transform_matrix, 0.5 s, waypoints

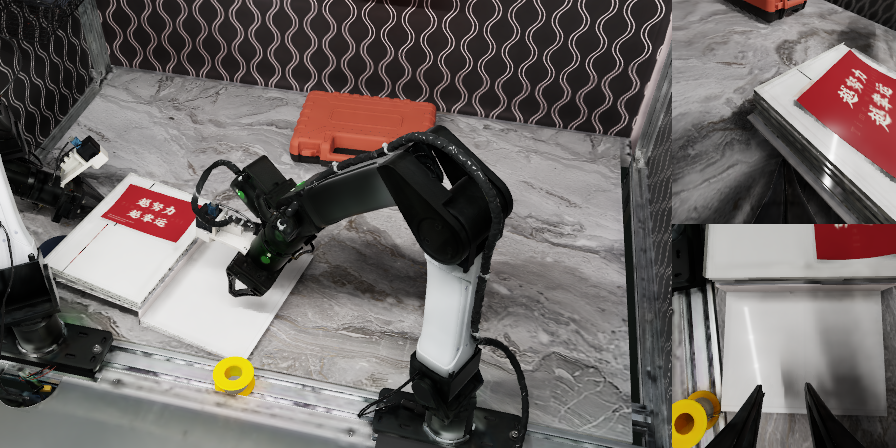R 146 36 72, 6 52 -85, 99 -16 -3, 42. L 293 344 24, 33 -75 -57, -84 -51 20, 0. Camera -569 -286 938, 70 17 -70, 23 -97 0
right matrix: 0.152 0.987 0.059 0.146 0.839 -0.161 0.520 0.036 0.523 -0.030 -0.852 0.072; gripper: 0.042
left matrix: 0.437 -0.837 0.328 0.293 -0.411 -0.511 -0.755 0.344 0.800 0.195 -0.568 0.024; gripper: 0.000

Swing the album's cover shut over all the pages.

right matrix: 0.151 0.975 0.162 0.134 0.644 -0.222 0.732 0.012 0.750 -0.006 -0.661 0.058; gripper: 0.041
left matrix: 0.438 -0.837 0.327 0.293 -0.410 -0.510 -0.756 0.344 0.800 0.197 -0.567 0.024
